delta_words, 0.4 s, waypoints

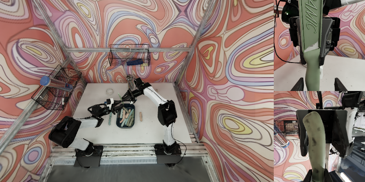R -115 612 420, -90 16 -40, 41 5 -91, 16. L -125 654 410, 91 -14 38, 39 3 -92, 41. Camera 896, -1 77 64, 100 1 0

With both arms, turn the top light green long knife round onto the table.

R right 0 close 16 L right 4 up 2 away 7 tipaway 1 ccw 1 close 5
